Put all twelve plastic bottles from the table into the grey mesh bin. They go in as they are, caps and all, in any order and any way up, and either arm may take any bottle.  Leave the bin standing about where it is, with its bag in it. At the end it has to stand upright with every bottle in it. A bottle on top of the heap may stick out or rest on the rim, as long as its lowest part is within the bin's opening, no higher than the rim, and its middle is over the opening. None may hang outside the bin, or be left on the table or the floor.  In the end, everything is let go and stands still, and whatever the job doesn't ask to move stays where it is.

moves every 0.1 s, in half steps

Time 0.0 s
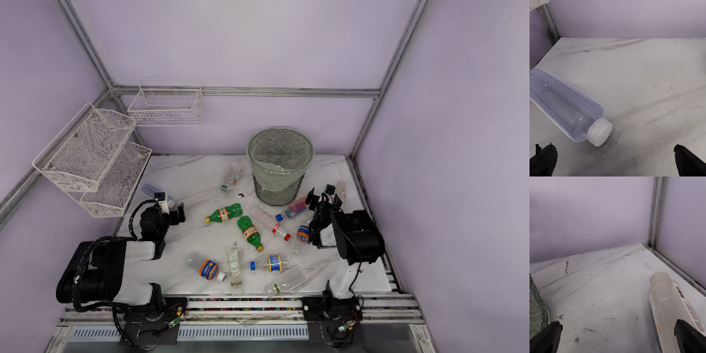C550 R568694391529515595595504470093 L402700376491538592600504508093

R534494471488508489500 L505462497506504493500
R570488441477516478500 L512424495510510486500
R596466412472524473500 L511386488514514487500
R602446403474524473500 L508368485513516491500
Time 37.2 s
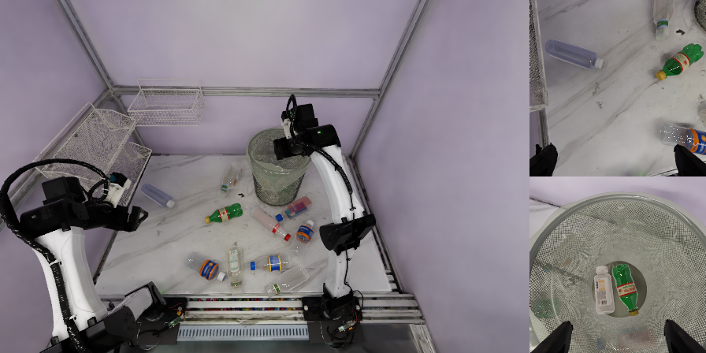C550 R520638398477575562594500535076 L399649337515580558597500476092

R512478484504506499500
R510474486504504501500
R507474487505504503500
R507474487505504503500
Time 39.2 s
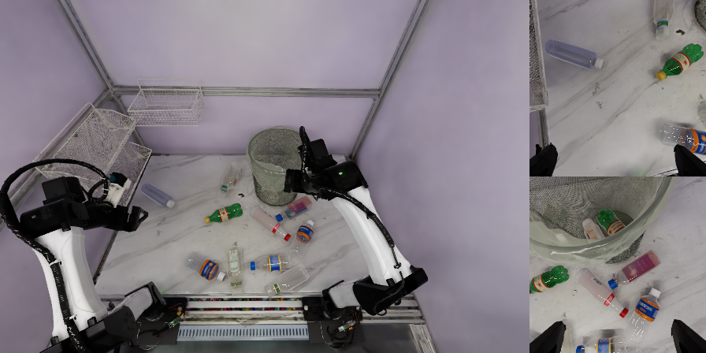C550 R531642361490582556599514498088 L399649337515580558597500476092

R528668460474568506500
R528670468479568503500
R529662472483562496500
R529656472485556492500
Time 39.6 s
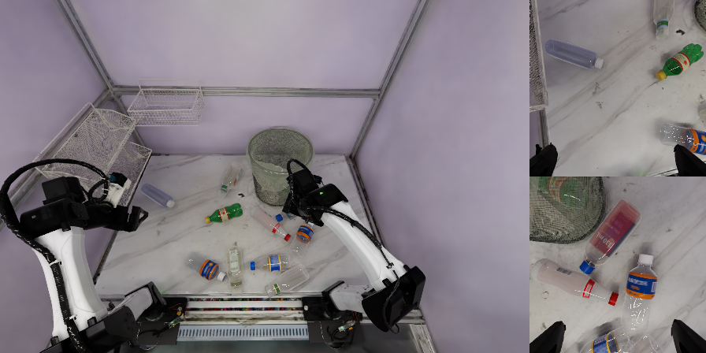C550 R536670351505591542593511466088 L399649337515580558597500476092

R528630470484542488500
R527610463482528487500
R520568476488516489500
R514542487492508492500
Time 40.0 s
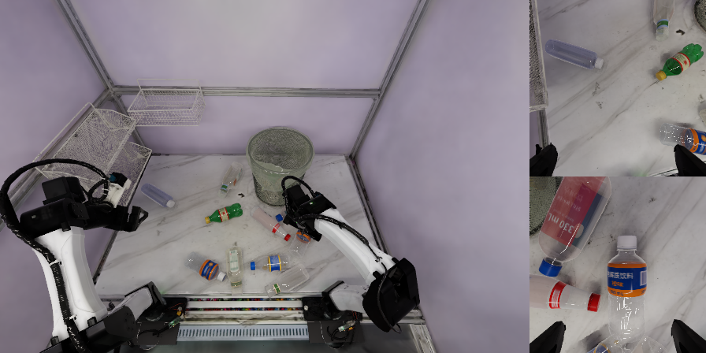C550 R539687346514594532586504450088 L399649337515580558597500476092

R509524496496504493500
R509520496496502491500
R510522492494502490500
R511522490492502490500
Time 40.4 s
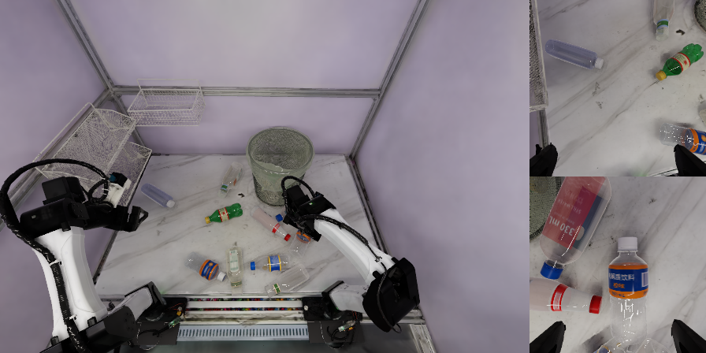C550 R539687346515593533586504449088 L399649337515580558597500476092

R510520492492500492500
R508516494494500492500
R505510495495500495500
R503504495
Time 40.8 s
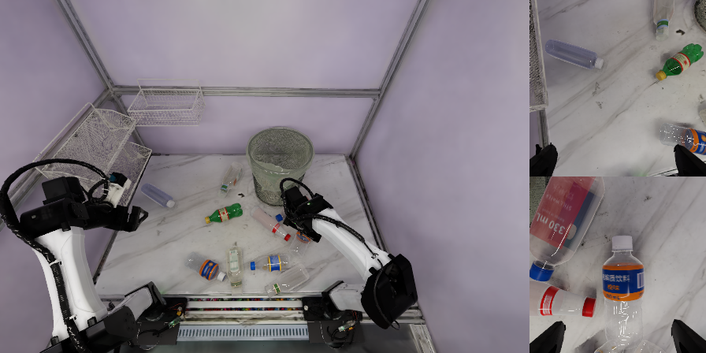C550 R540689345518593531586501448088 L399649337515580558597500476092

R503502497
R501500496
hold
hold
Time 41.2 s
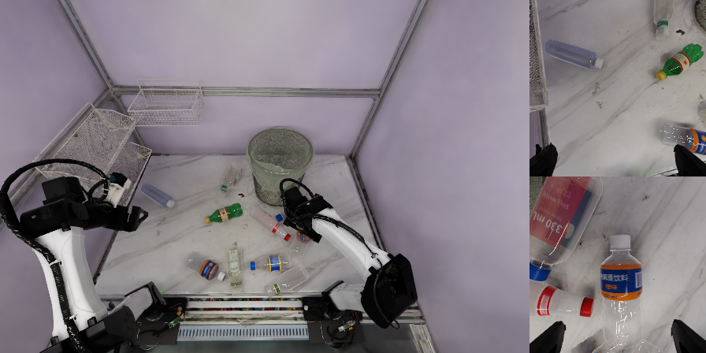C550 R540689345519594530586500448088 L399649337515580558597500476092

hold
hold
hold
R498524533509496506500
R499550564514494510500
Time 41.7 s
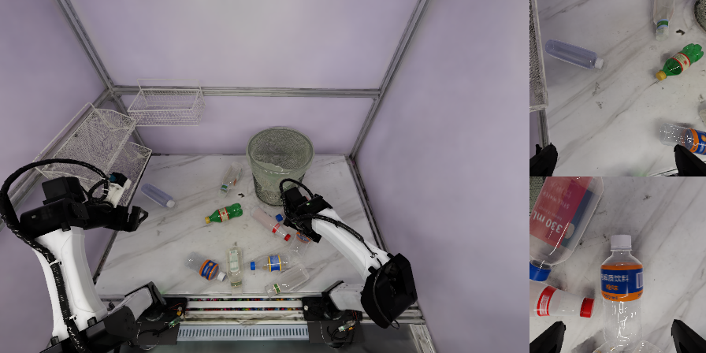C550 R540690345518594530586500449088 L399649337515580558597500476092

R505578565514494510500
R506588559510496509500
R500580541508496508500
R500568533509496506500
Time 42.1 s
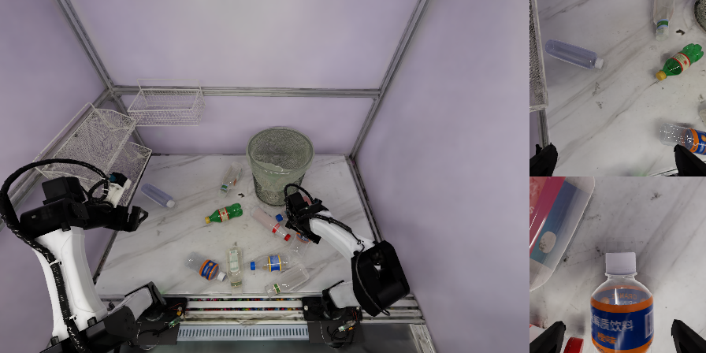C550 R544706350519593530586499448088 L399649337515580558597500476092

R502552517505496505500
R505542503499498504500
R501522504499498504495
R498512508501498504495
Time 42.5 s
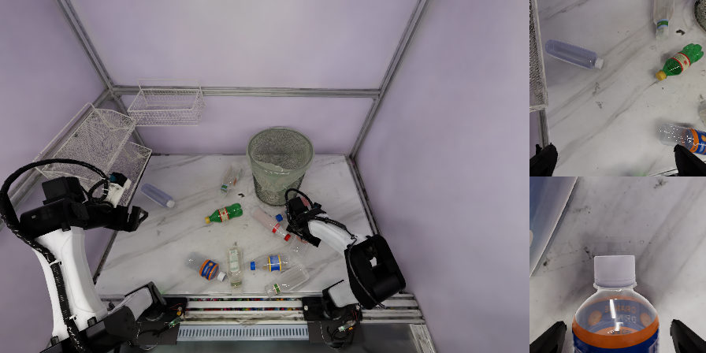C550 R545712350520593529586497448085 L399649337515580558597500476092

R496504509503498505490
R496502507502498507490
R497504505501498504490
R497504503501498504490
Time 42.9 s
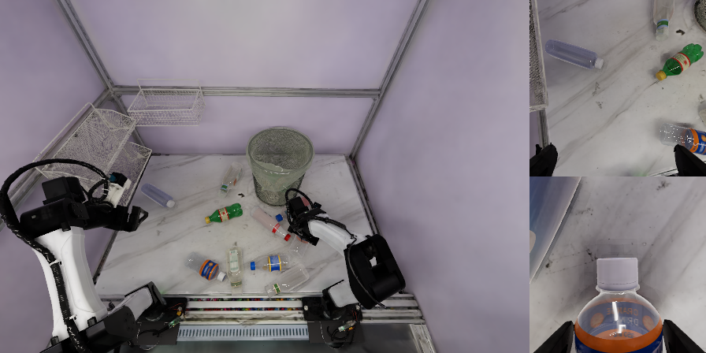C550 R545712351520593530586498449070 L399649337515580558597500476092

R497502503501498504490
R498502501499500504490
R498500501500500502490
R498498501500500502490
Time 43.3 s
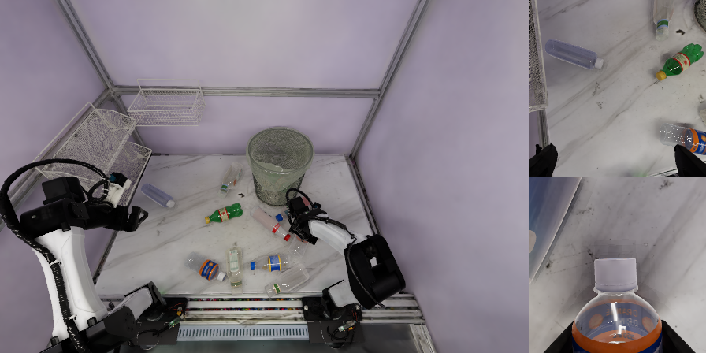C550 R545713351519594530586499449061 L399649337515580558597500476092

R498498501500500502490
R498498501500500502495
R498498501500500502495
R498498501500500502495
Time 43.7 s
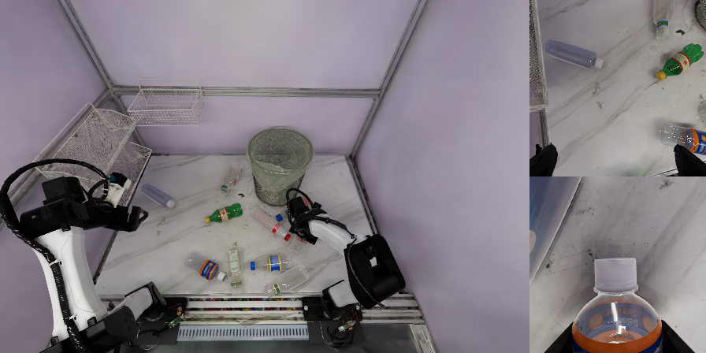C550 R545713351518594530586499449061 L399649337515580558597500476092

R498498501500500500505
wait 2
R511446482493498494500
R522394462484496488500
R528340476495490486500
R533312492508484485500
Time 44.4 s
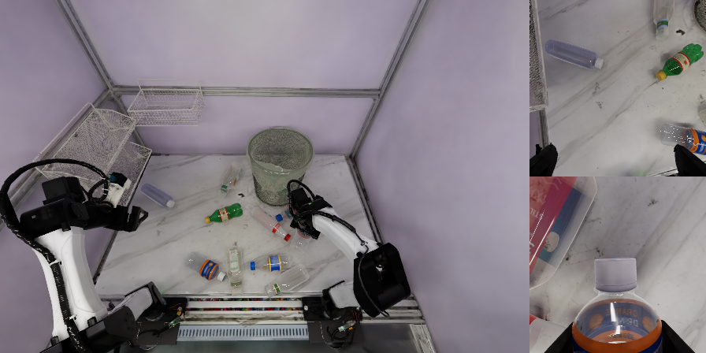C550 R545697351517594530587499452061 L399649337515580558597500476092

R539316499515480481500
R542328506516476475500
R538334513521474474500
R534332523527474474500
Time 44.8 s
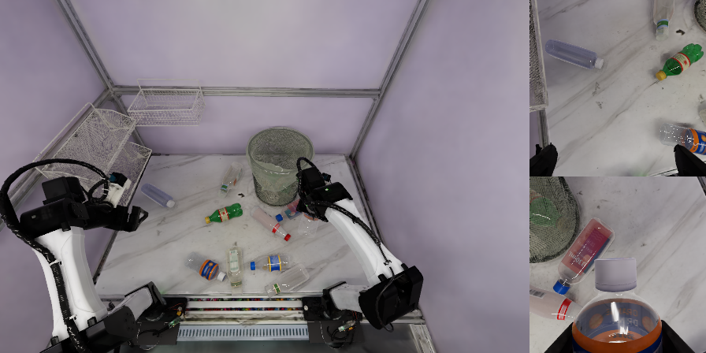C550 R547668356517588544593501462061 L399649337515580558597500476092

R522324536536472480500
R509318547541470483500
R484320572548468489500
R463330594549464493500
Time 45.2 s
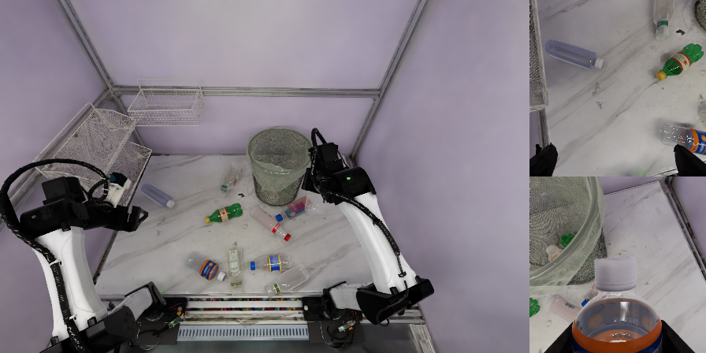C550 R546638364510575566597506478061 L399649337515580558597500476092

R440352609548458497500
R423360621551454500500
R412372625550450498500
R405378627550448496500
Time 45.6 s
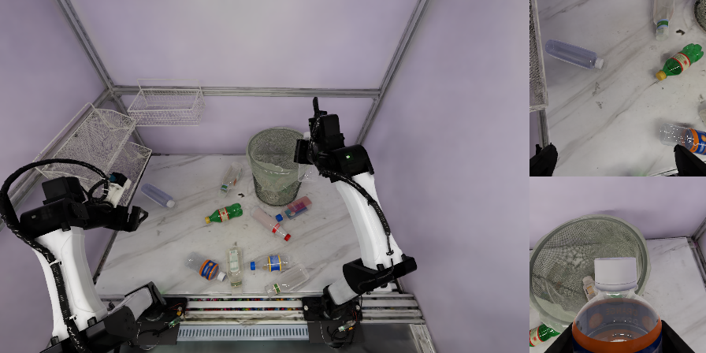C550 R534619382494560580600508502061 L399649337515580558597500476092

R401422626540444489500
R402466624529442482500
R417534603508448477500
R434580587494456474500
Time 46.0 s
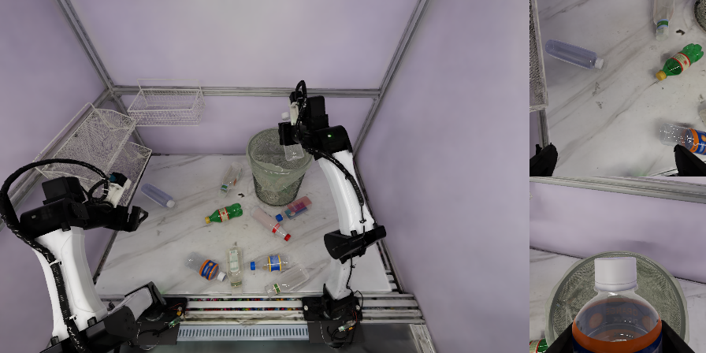C550 R520619401476555580596500529061 L399649337515580558597500476092

R451602564487464476500
R462600553486470480500
R468588548489476485500
R469586550491478487500
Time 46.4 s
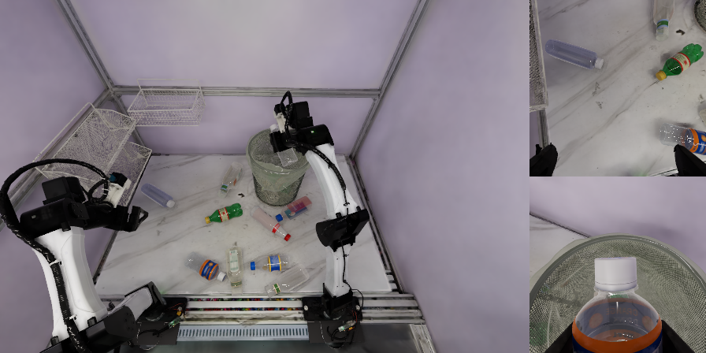C550 R514637409471566569590494543061 L399649337515580558597500476092

R469596552490480489500
R470600555492482490500
R475606545490484491500
R479614536488488491500
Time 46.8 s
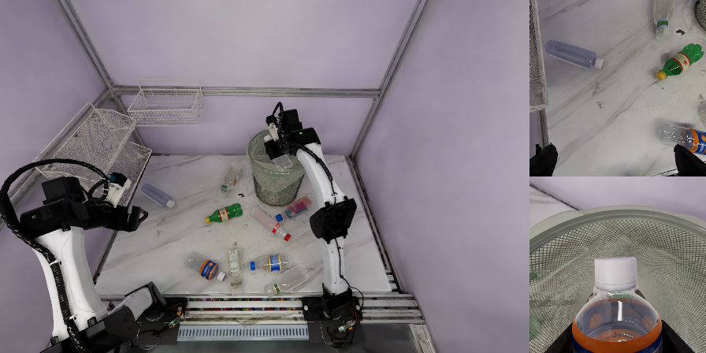C550 R510655415470574559585494552061 L399649337515580558597500476092

R485622521482490491500
R489624512480494491500
R492618500478494490500
R496614493478496490500
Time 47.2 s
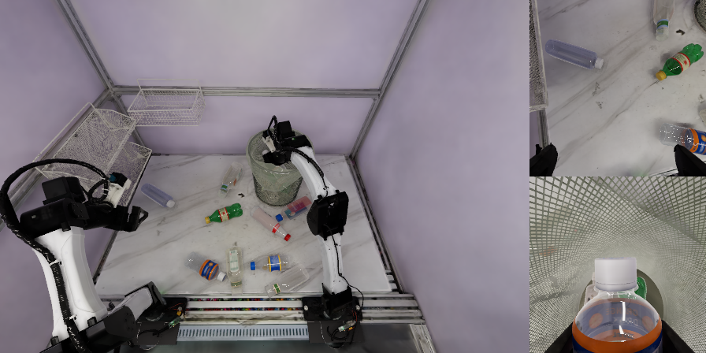C550 R509674414472584547583497555061 L399649337515580558597500476092

R496610485478496490500
R497610479476496490500
R496590483482498491500
R497570487485498492500
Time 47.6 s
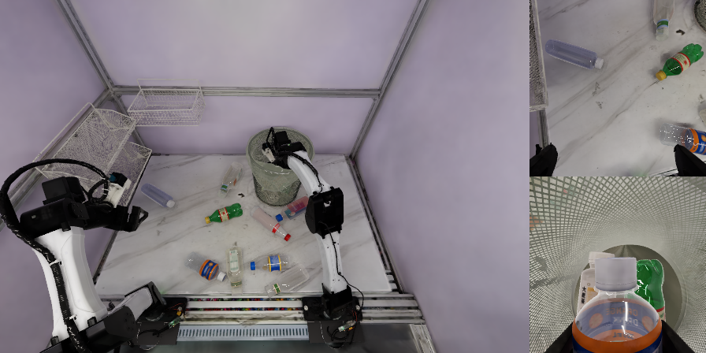C550 R511689411476591535583500556061 L399649337515580558597500476092

R498544493493498496521
R496524499499498498521
R496518499499498498514
R496512501
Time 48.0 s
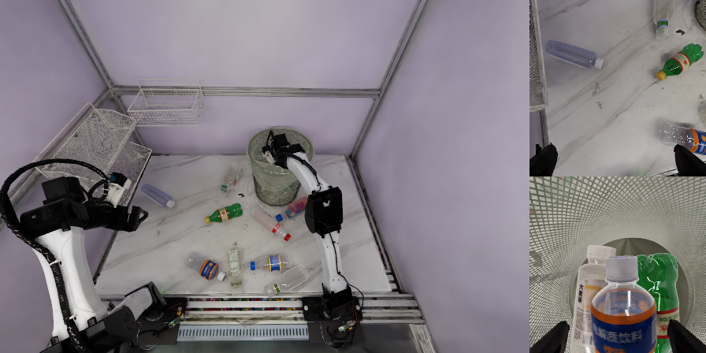C550 R511692410477592533583500556081 L399649337515580558597500476092

R495510503
R495510503
R496472501505502503500
R494432499508504508500
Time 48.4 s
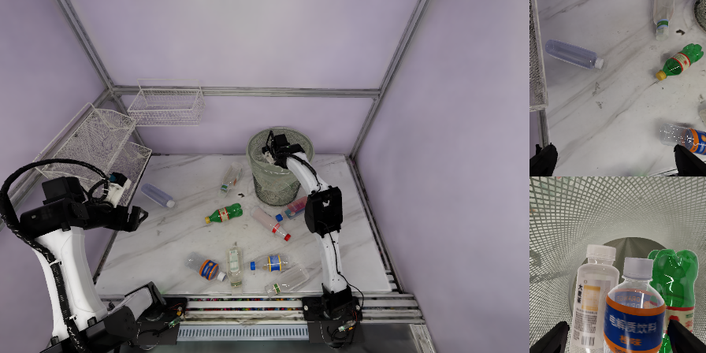C550 R511693410477592533583501556082 L399649337515580558597500476092

R496398499513506514500
R496370499519506517500
R501356496522508518500
R506346491525510516500
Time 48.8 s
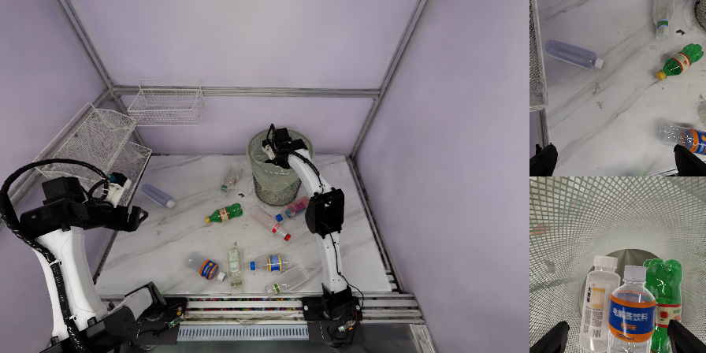C550 R510682411473588538583501555082 L399649337515580558597500476092

R511338488527512517500
R514336487527512517500
R521344480525516514500
R530352477523518514500
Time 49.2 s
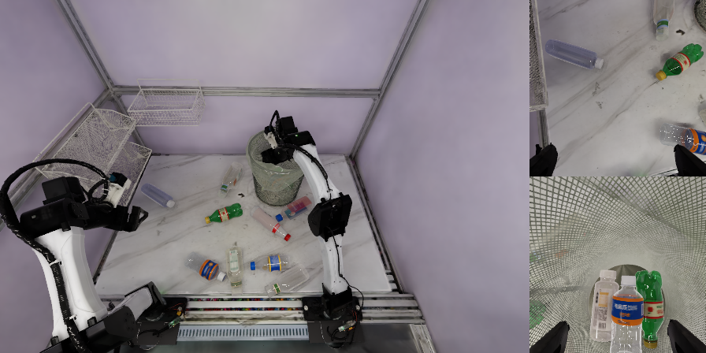C550 R510665411470582548585500553082 L399649337515580558597500476092

R542366461518524511500
R551370451517528508500
R560376432514530503500
R564378417512532501500
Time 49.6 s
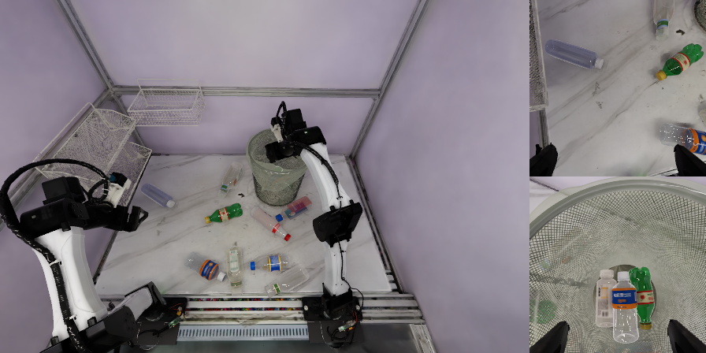C550 R515648405472577557590500544082 L399649337515580558597500476092

R554398423510526502500
R539422433508520502500
R526456459504514501500
R518482476500510500500
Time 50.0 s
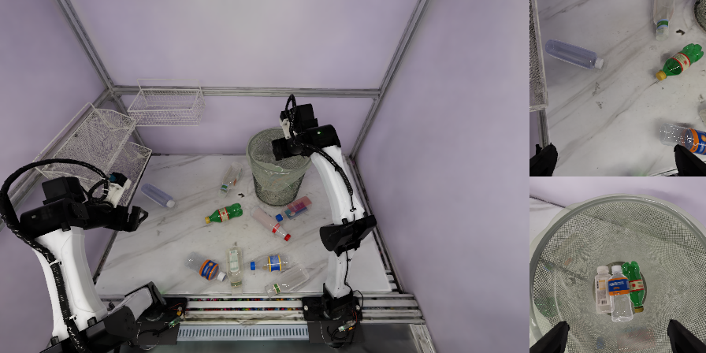C550 R520637398476575562593499537082 L399649337515580558597500476092

R514490485500508500500
R512488486502506500500
R512482486504506501500
R509478488504506501500
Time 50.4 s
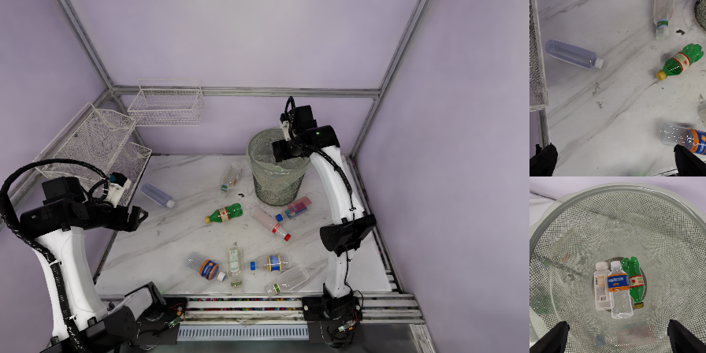C550 R520640397477576560593500536082 L399649337515580558597500476092

R509472488506504501500
R506474491506504501500
R504478493506502501500
R500486498
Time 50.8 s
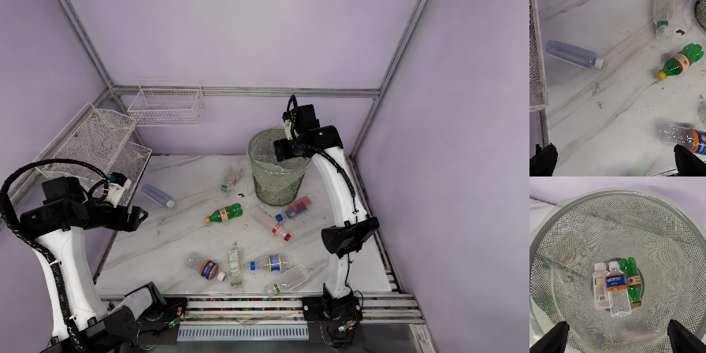C550 R522636396478575563594499533082 L399649337515580558597500476092

R498494500
R497500503
R495502503
R497502503
R497504503
R499502504
R499504504
R499502504
R499504504
R499504504
R494502447493482486500
R490502390487464470500
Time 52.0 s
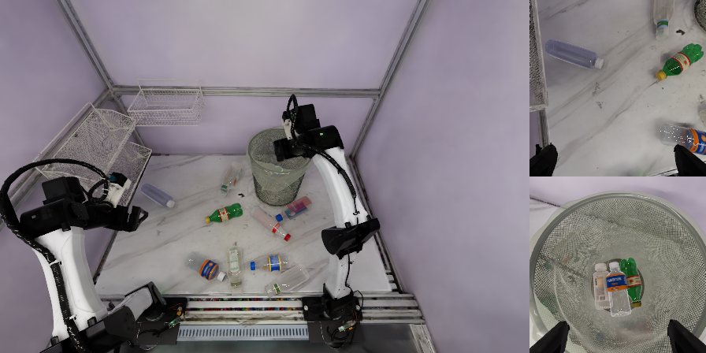C550 R521636393478575562593497536082 L399649337515580558597500476092

R484506348482450463500
R487506326481444460500
R492522329476444461500
R493544336471444460500
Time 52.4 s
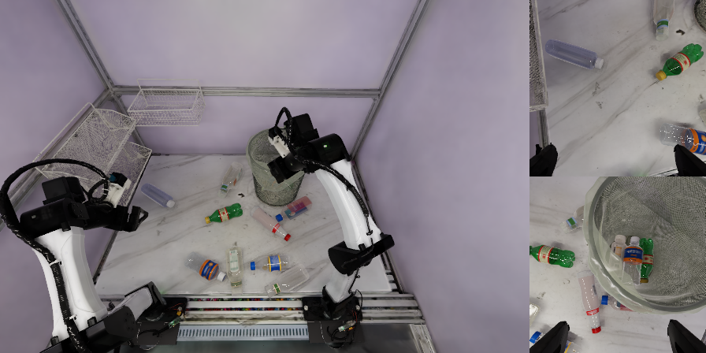C550 R515634369474582551578486561082 L399649337515580558597500476092

R487574353465442458500
R482592362463440458500
R480608378464438460500
R478614386468438461500
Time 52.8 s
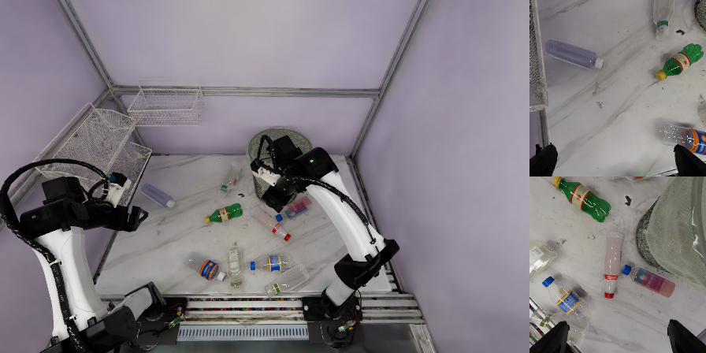C550 R510647349479593530553485584082 L399649337515580558597500476092

R476620395475436467500
R470622402480436471500
R468628410485436476500
R466628413488436481500
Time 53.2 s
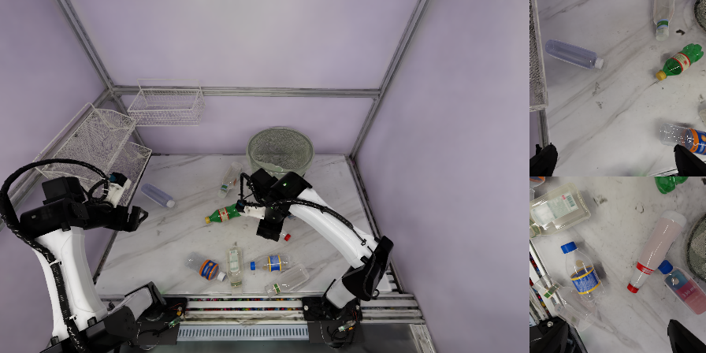C550 R504668333489599512520491597082 L399649337515580558597500476092

R472624421490440483500
R477614426489446485500
R495590437489458485500
R510574441487468485500
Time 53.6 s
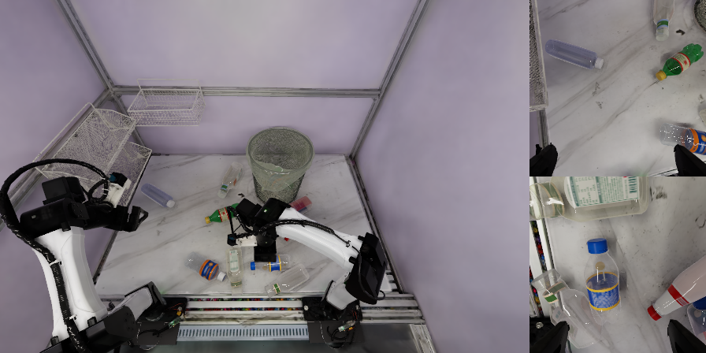C550 R500686322495600505493495600082 L399649337515580558597500476092

R518546459489482487500
R519528474492490490500
R516512483494496492500
R518510484494496492500
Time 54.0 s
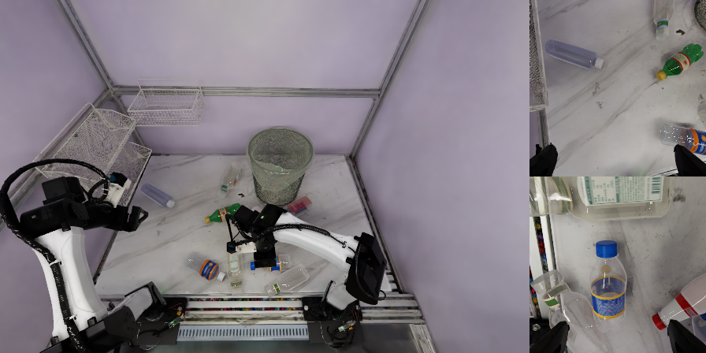C550 R500689320496600504489495599082 L399649337515580558597500476092

R521512482492496490500
R521512480492496490500
R521510482492498492500
R515506487493498494500
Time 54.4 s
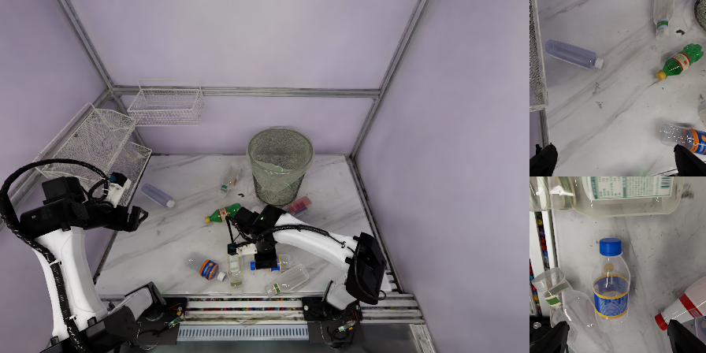C550 R501690318498600503487497599082 L399649337515580558597500476092

R511502490495500497500
R505500495
R503500497
hold
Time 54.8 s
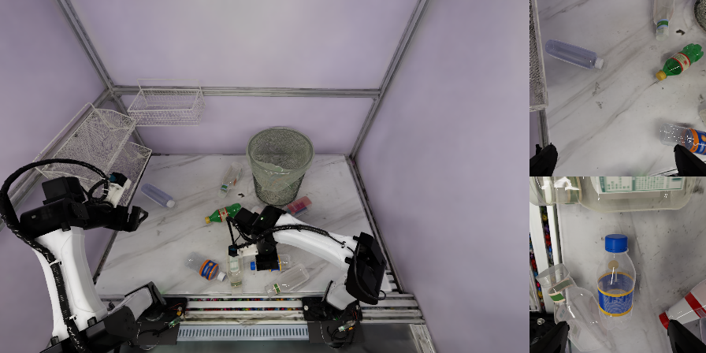C550 R502690317499600501487499599082 L399649337515580558597500476092

hold
hold
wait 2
R486542515506504508500
R473584528512510517500
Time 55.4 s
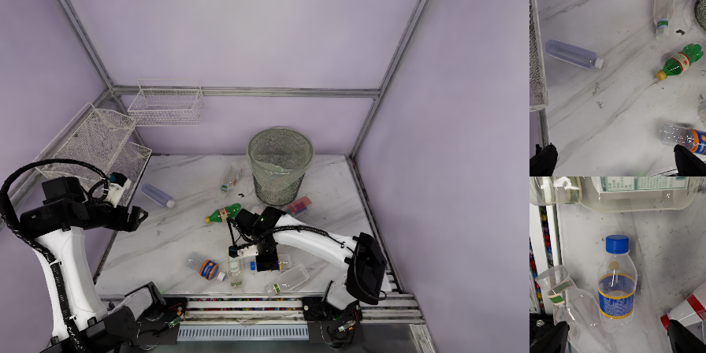C550 R502694317499600501487499599082 L399649337515580558597500476092

R478612521511508515500
R479612518507506512500
R489582512504504507500
R501566504500504498500
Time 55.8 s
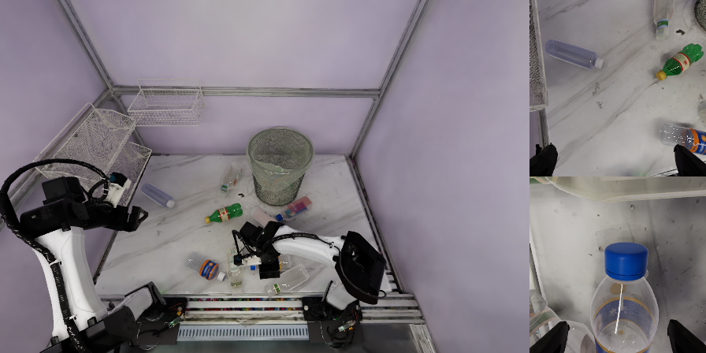C550 R505710316499600501488499599082 L399649337515580558597500476092

R501540504500504498495
R496524507500504500495
R494512509502504500490
R494510509500504500490
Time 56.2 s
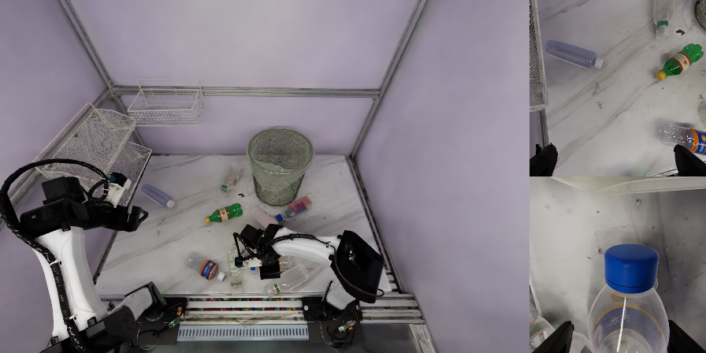C550 R505713316499600501488499599072 L399649337515580558597500476092

R496510507500504500490
R496510507500504498490
R497508505500502498490
R497506503500502498490
